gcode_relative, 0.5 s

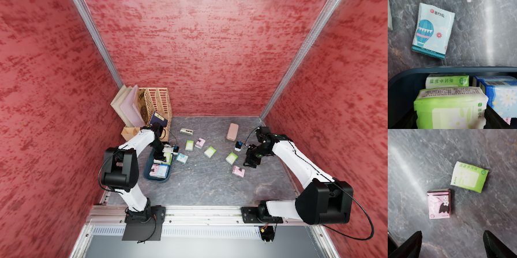R 262 -259 134, 10 22 -97, 88 -47 -1, 72. L 308 231 80, -6 -25 -97, -99 12 3, 65. Camera -50 58 797, 63 -1 -77, 0 -100 1

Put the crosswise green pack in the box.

T1 G91 G1 X0.0 Y0.0 Z0.0 A0.0 B0.0 C0.0 S71.3
T2 G91 G1 X0.4 Y0.3 Z-11.6 A0.3 B-0.1 C-0.1 S89.8
